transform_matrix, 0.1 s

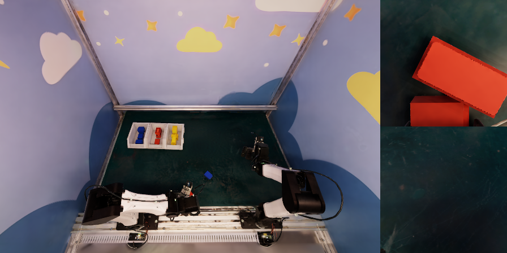R 369 -350 63, 76 -20 -62, -27 -96 -1, 97. L 86 78 19, 35 -17 -92, -44 -90 0, 48. Camera -113 48 908, 63 -1 -78, -1 -100 0
right matrix: 0.592 -0.270 0.760 0.369 -0.177 -0.963 -0.204 -0.350 0.786 -0.014 -0.617 0.063; gripper: 0.097
left matrix: 0.829 -0.439 0.346 0.086 -0.404 -0.898 -0.171 0.078 0.386 0.002 -0.922 0.019; gripper: 0.048

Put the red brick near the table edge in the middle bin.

right matrix: 0.590 -0.271 0.761 0.369 -0.179 -0.963 -0.204 -0.350 0.788 -0.016 -0.616 0.063
left matrix: 0.829 -0.439 0.345 0.086 -0.405 -0.898 -0.171 0.078 0.385 0.002 -0.923 0.019; gripper: 0.045
